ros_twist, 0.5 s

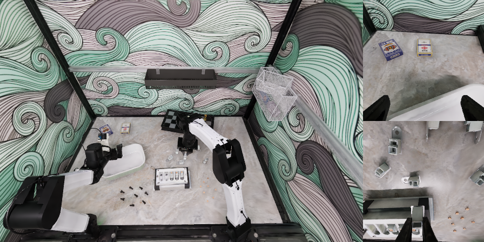R 351 -95 113, -5 10 -99, -6 -99 -10, 14. L 392 309 114, 90 1 -43, 4 -100 5, 91. Camera -123 -65 854, 69 -1 -72, 0 -100 1

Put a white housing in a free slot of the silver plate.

right_twist: {linear: {x: -0.086, y: 0.104, z: 0.013}, angular: {x: 0.10, y: 0.02, z: 0.08}}
right_gripper: {position: 0.000}
left_twist: {linear: {x: 0.000, y: 0.000, z: 0.000}, angular: {x: 0.00, y: 0.00, z: 0.00}}
left_gripper: {position: 0.091}
